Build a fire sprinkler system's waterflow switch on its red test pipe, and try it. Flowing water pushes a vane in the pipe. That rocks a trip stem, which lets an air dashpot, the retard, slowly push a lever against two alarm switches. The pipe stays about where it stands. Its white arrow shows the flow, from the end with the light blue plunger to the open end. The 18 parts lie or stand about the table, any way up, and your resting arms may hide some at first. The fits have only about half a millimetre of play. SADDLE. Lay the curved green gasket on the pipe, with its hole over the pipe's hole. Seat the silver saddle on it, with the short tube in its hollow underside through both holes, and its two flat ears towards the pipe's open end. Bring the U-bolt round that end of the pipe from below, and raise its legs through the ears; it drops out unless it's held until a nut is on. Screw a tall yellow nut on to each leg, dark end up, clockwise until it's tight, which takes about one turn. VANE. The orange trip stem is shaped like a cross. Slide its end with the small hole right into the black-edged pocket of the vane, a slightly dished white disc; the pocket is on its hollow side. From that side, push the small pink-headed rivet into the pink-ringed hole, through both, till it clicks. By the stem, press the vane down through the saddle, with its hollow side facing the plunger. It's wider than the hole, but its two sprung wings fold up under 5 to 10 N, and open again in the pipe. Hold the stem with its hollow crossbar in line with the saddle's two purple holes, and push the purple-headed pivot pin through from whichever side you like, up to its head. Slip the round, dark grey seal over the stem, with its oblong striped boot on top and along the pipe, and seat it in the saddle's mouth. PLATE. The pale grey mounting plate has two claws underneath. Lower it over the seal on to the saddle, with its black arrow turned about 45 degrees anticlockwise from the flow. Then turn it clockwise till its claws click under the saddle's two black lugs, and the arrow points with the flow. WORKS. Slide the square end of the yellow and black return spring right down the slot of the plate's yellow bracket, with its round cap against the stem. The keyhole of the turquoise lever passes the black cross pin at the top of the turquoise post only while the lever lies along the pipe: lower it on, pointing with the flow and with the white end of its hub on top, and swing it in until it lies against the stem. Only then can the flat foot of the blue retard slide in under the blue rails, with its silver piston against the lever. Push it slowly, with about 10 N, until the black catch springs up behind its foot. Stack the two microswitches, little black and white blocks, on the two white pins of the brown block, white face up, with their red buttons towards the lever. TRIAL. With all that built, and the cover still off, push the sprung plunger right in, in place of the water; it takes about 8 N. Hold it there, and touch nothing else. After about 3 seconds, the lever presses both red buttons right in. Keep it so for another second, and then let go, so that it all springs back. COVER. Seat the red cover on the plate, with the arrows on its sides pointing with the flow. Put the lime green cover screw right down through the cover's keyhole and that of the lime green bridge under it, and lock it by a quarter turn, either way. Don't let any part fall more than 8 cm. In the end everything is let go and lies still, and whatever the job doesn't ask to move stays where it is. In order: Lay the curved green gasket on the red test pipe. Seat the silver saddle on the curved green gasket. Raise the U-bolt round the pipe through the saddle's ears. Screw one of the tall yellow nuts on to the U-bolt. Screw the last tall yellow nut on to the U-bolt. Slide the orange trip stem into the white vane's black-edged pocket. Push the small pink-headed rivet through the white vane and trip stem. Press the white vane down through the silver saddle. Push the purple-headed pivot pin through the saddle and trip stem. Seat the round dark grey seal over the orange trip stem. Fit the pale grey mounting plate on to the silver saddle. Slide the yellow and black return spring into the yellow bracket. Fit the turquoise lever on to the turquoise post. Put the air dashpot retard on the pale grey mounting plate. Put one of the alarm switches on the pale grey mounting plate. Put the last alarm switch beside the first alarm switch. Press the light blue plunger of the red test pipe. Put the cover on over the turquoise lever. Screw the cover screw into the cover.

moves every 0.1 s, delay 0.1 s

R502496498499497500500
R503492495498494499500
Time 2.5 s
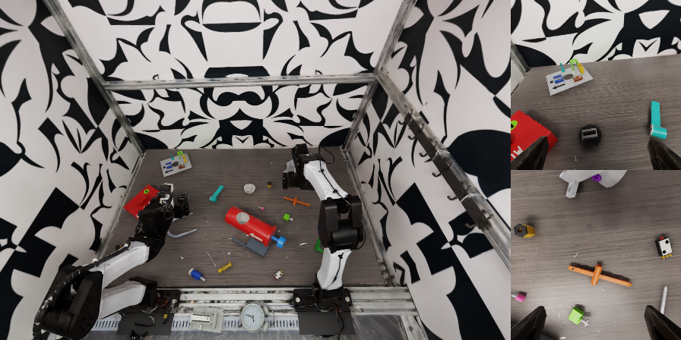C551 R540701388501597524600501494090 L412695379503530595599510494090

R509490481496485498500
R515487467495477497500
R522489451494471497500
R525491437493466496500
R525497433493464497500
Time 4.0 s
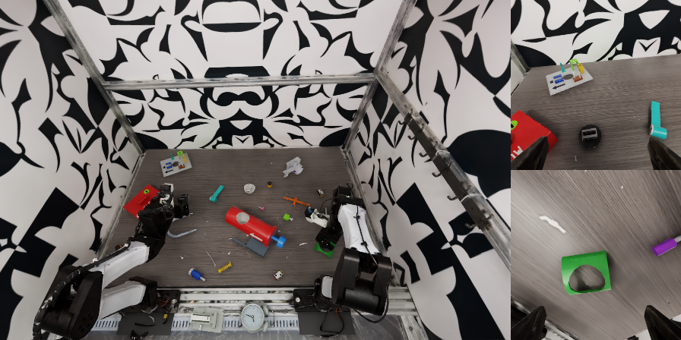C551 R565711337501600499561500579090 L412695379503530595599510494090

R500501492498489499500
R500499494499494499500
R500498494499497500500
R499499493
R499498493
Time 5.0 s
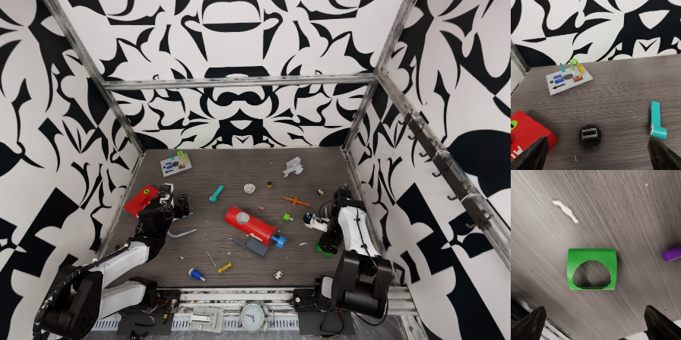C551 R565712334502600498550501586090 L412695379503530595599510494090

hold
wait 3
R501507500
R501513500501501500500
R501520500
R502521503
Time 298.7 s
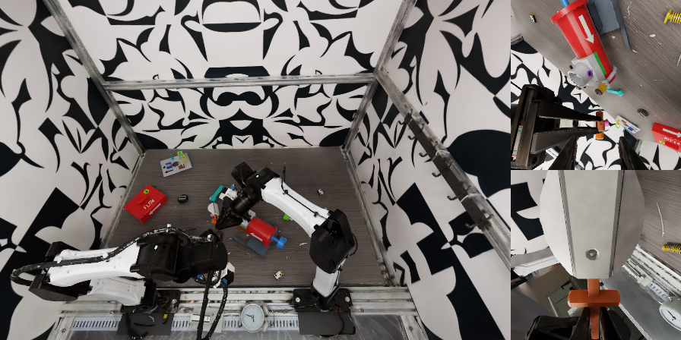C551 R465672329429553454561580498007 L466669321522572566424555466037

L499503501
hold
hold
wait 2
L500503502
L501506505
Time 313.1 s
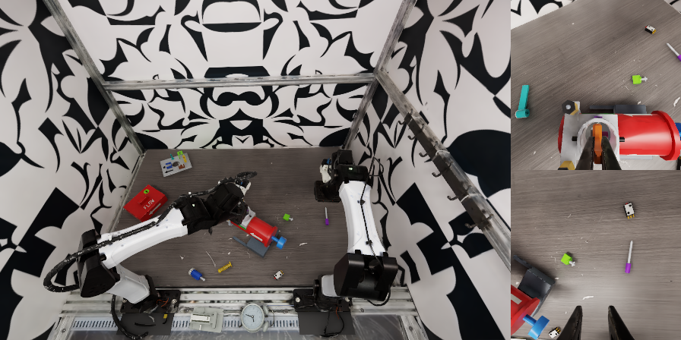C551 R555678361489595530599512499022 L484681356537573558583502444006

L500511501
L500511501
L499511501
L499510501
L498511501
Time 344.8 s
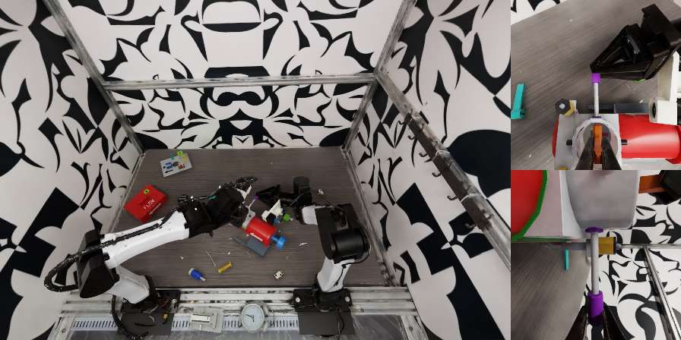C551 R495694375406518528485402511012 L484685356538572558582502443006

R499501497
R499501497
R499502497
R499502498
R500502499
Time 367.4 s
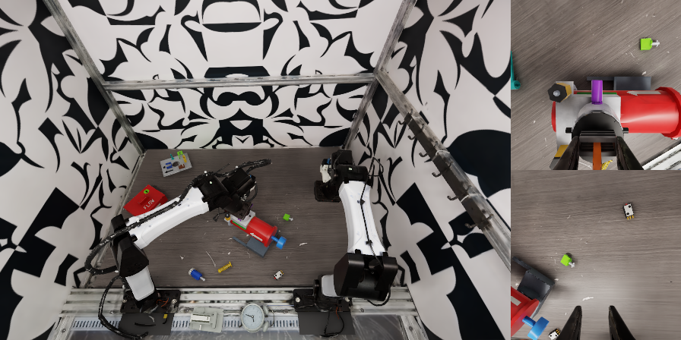C551 R555678361489595531599511499023 L483688354521593530583499444031

L500502500
L500503500
L499502500
L499503500
L500504500
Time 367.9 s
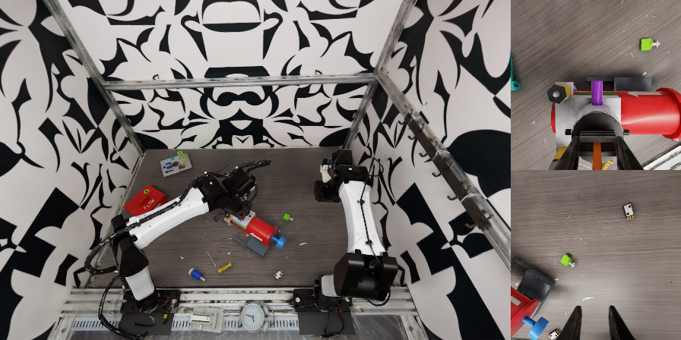C551 R555678361489595531599511499023 L483688355522593531583499444031

L500504499
L500504499
L500503500
L500503500
L500504500
L499503500
L499503500
L500503499
L500503499
L500503500
L499503500
L499503500
L500503500
L500503499499500501514
L500503499499500501512
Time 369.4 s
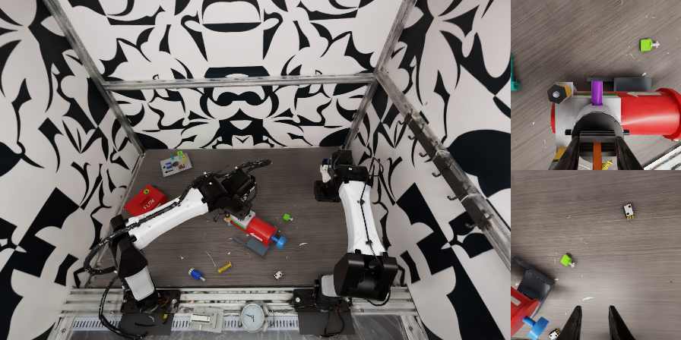C551 R555678361489595531599511499023 L483688355522593531583499444031

L500503500500500501511
hold
hold
hold
L500493500
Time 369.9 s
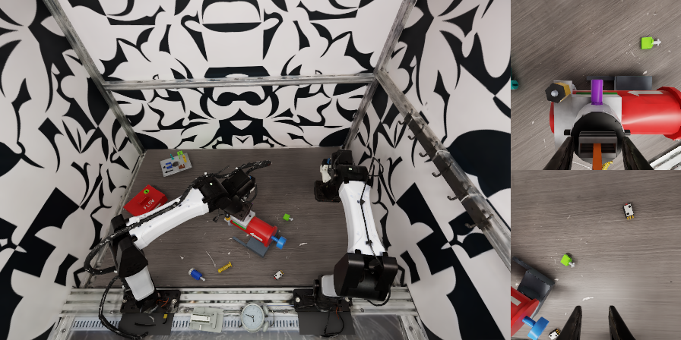C551 R555678361489595531599511499023 L483689354521593530583499444043

L499486499
L498471497
L497459496
L494452498502498500500
L489454500502495501500
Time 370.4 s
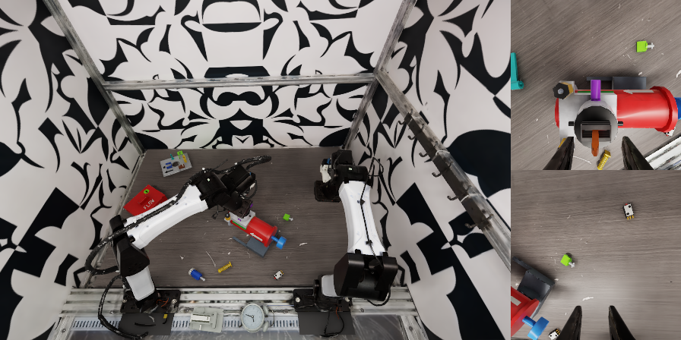C551 R555678361489595531599511499023 L483681354523592531583498444043

L479466510503492502500
L470476519504488503500
L467484524504487504500
L464485532506486502500
L465489535507487501500
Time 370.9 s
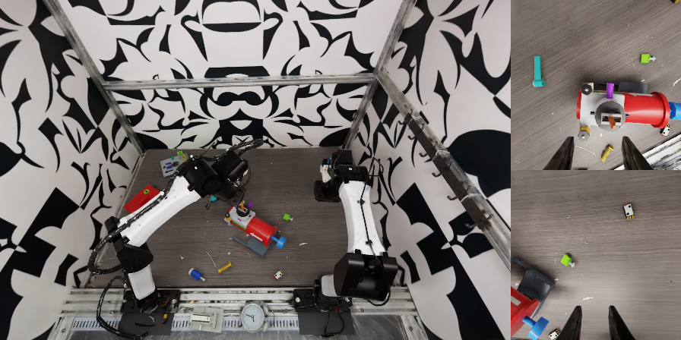C551 R555678361489595531599512499023 L477670359519591536587501452043

L465492537507488501500
L474492528507491500500
L476491528508492499500
L475493530509493499500
L470492535510492499500
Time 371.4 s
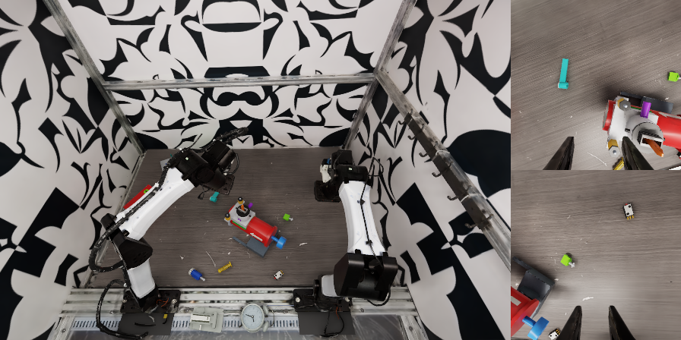C551 R555678361489595531599512499023 L466671371512591541593504465043

L474488530510493498500
L475485530511494498500
L475485531511494498500
L470487535511493498500
L474486529511494498500
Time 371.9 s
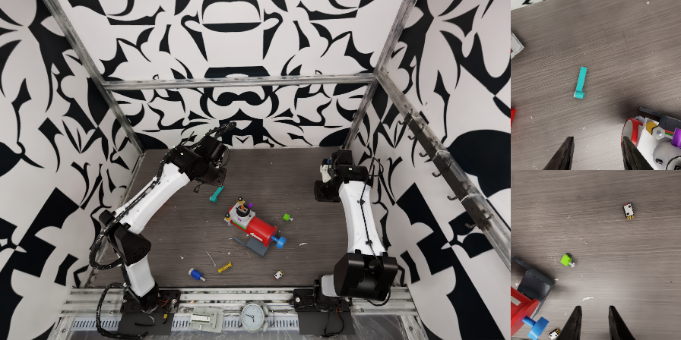C551 R555678361489595531599512499023 L456674382507589546596506474043

L475489529511494498500
L476490530511494499500
L472490535512493498500
L476487530511494498500
L475492531510494499500
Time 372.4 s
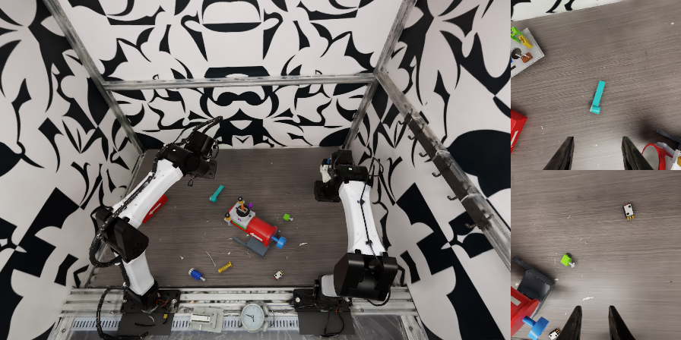C551 R555678361489595531599512499023 L445676393503586551599506484043

L476494533510494500500
L472500538510493500500
L477501532508494501500
L477504533507494501505
L477504534508494501505
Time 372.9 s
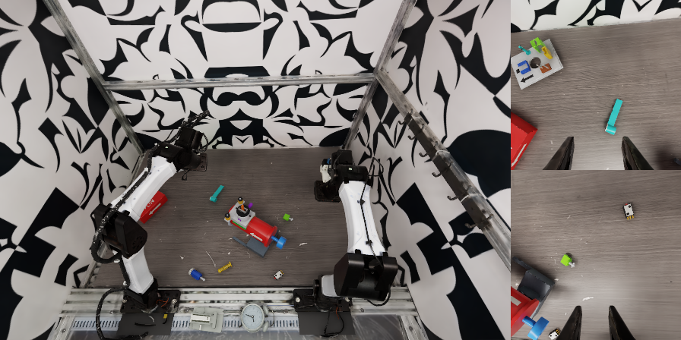C551 R555678361489595531599512499023 L435678403499582557600506493044

L472505539509493500500
L476501532508494500500
L476502532508494501500
L477503534508494501500
L473505539509493501500
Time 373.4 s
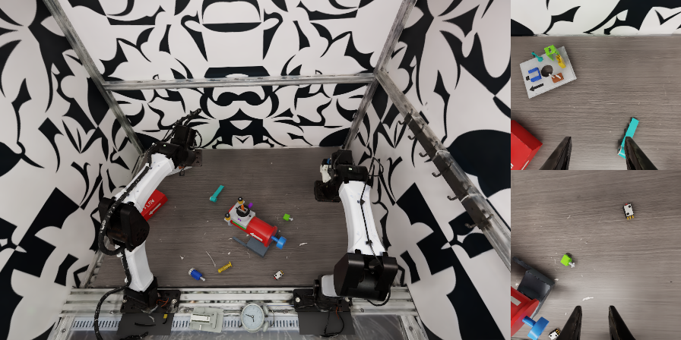C551 R555678361489595531599512499023 L427682413494580560600506501047

L476501533509494501500
L474497534510493501500
L475493536512493500500
L472496541512492500500
L476496535510493501500
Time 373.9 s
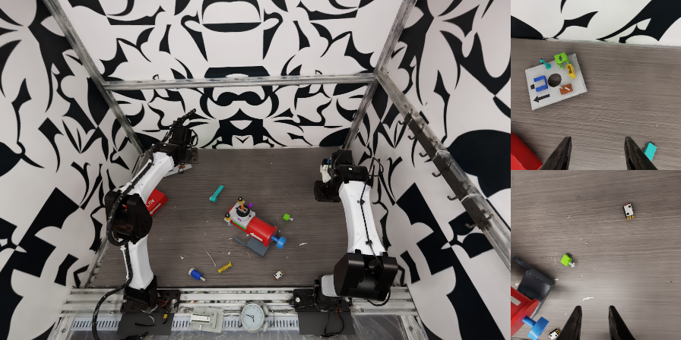C551 R555678361489595531599512499023 L418689423489578562599506510047

L475498535510492501500
L475497536511492501500
L472498541512491500500
L474496533511492500500
L473499532511491500500
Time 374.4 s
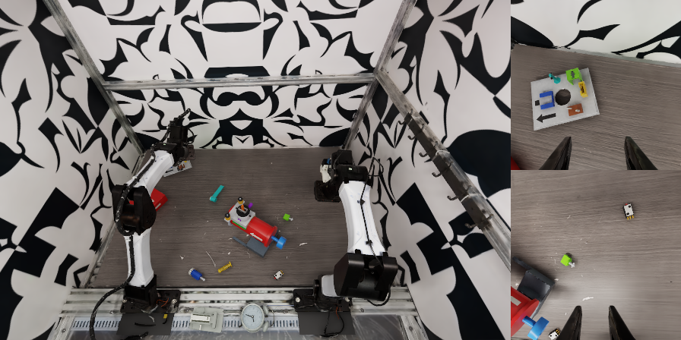C551 R555678361489595531599512499023 L409696434484575564598506518047

L474500533511490500500
L473501538512489500500
L476500533511491500500
L478501527510491500500
L481498523510491500500
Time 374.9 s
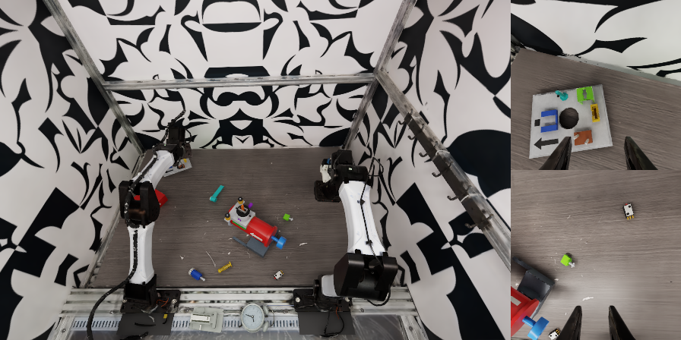C551 R555678361489595531599512499023 L401703443477572565596506527047

L483495524511492500500
L484495522511492500500
L484495520510493500500
L485493518509493500500
L487489516509494500500
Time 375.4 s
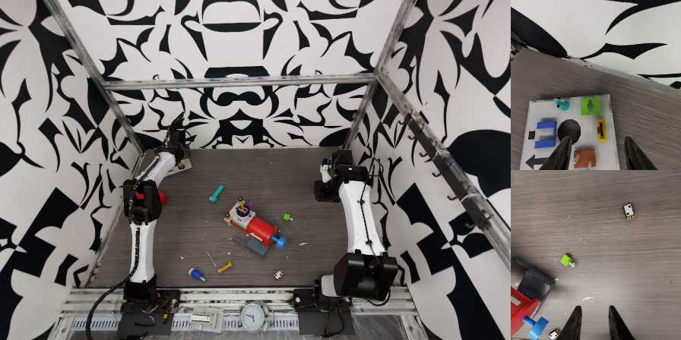C551 R555678361489595531599512499023 L397708448474570567594505533047

L490489514508495500500
L491490512508495500500
L492493512508495500500
L492495512508495500500
L493496511507495500500
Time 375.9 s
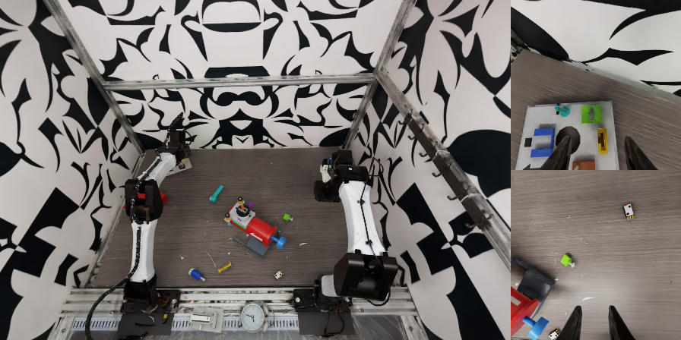C551 R555678361489595531599512499023 L396709450472568568593503535047

L493495509506496500500
L494495507505497500500
L494492507505497500500
L494492507505497500500
L494492506505497500500
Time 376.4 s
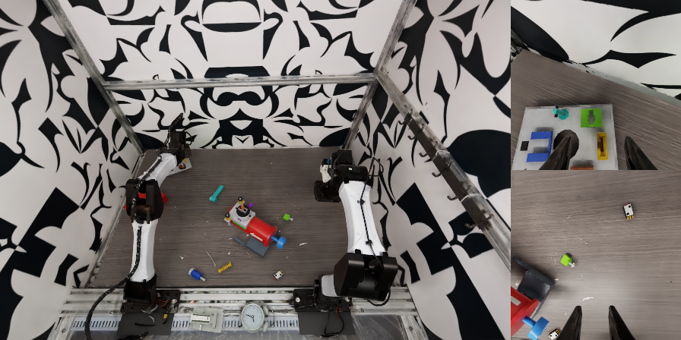C551 R555678361489595531599512499023 L395710451471567569593503537047

L495492506504497501500
L495494505503498501500
L496495503
L498497501
L499498500
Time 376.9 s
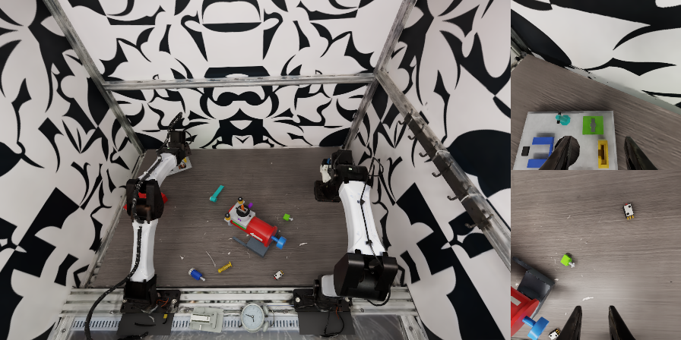C551 R555678361489595531599512499023 L394709452469564570592502539047

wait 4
L497504502
L493510505
L491516508500499500500
L491520509
L494519507
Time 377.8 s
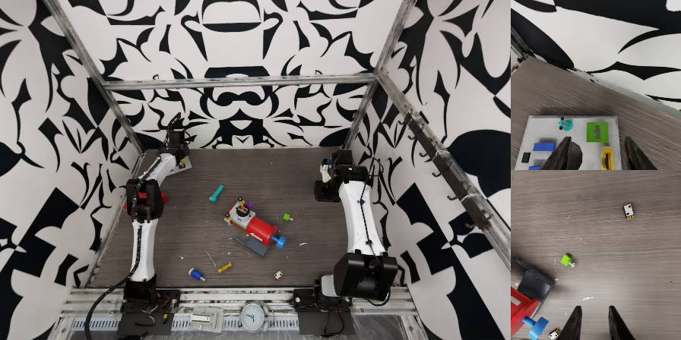C551 R555678361489595531599512499023 L392710454468563570591502541047

L497515506
L499509507
L499506508
L499505506
L499508505
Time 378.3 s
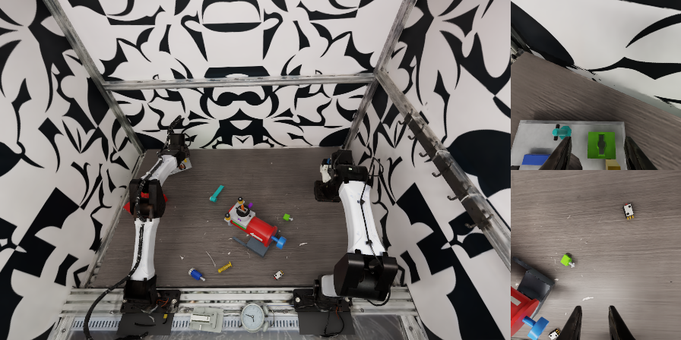C551 R555678361489595531599512499023 L390715456467563570591502541047

L499509505
L499510506
L500509504
L501507503
L501504502
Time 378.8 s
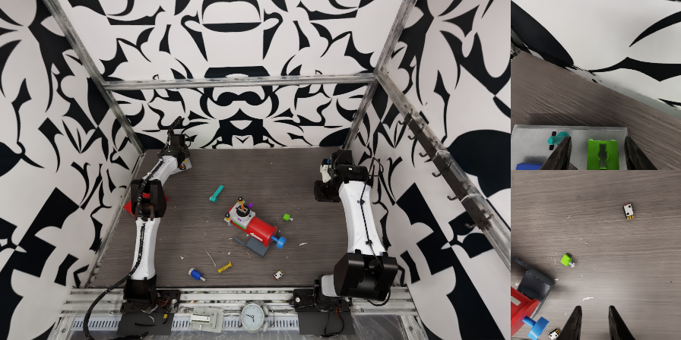C551 R555678361489595531599512499023 L389718457466563570591502542047

L502502502
L502503501
L502503501
L501503501499502500460
L501503501499502500460
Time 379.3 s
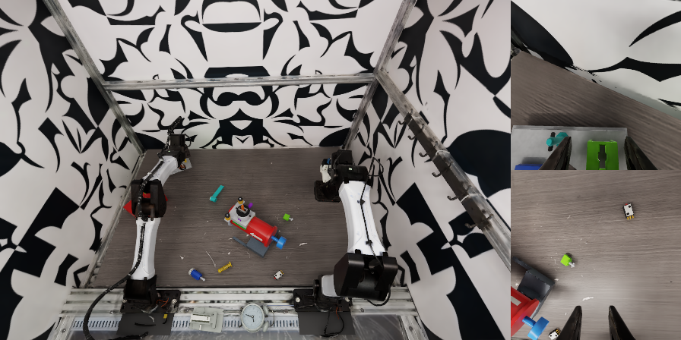C551 R555678361489595531599512499023 L389718458467563570591502542038

L501502500499501500472
L501502499499501500475
L501502499499501500474
L500502499499501500474
L500502499
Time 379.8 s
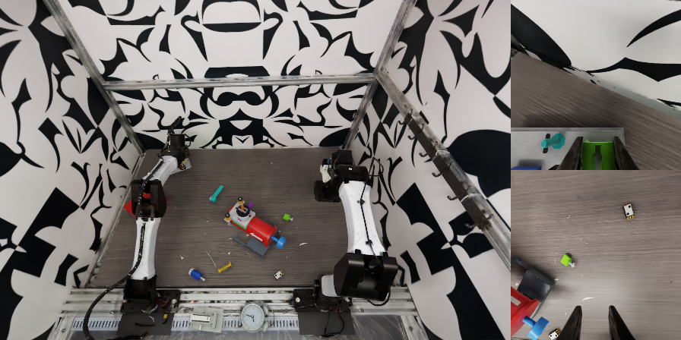C551 R555678361489595531599512499023 L389718458468563570591502541026

L500502499
L500502499
L500502499
L500502499
L500502499
L500502499
L500502499
L500502499
L500502499
L500502499
L500502499
L500502499
L502496497
L504490496
L508476489
L512462483499501500490
L523447471499502500490
L532431463501503500490
L530431474505503499490
